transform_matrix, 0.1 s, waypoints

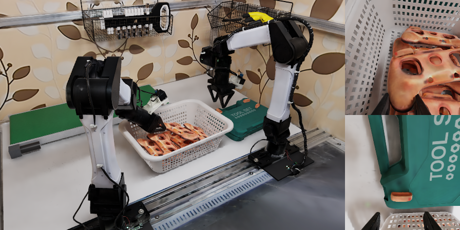R 274 -258 104, -1 0 -100, -100 3 1, 53. L 261 21 86, 5 -75 -66, -99 -12 7, 28. Camera -474 383 634, 74 -42 -52, -49 -87 -1
right matrix: -0.030 -1.000 -0.009 0.274 -1.000 0.030 -0.002 -0.258 0.002 0.009 -1.000 0.104; gripper: 0.053
left matrix: 0.133 -0.990 0.047 0.261 -0.654 -0.123 -0.747 0.021 0.745 0.069 -0.663 0.086; gripper: 0.028

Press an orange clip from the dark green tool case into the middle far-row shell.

right matrix: -0.029 -1.000 -0.005 0.274 -1.000 0.029 0.004 -0.258 -0.004 0.005 -1.000 0.105
left matrix: 0.132 -0.990 0.048 0.262 -0.653 -0.123 -0.747 0.021 0.746 0.068 -0.663 0.087; gripper: 0.045
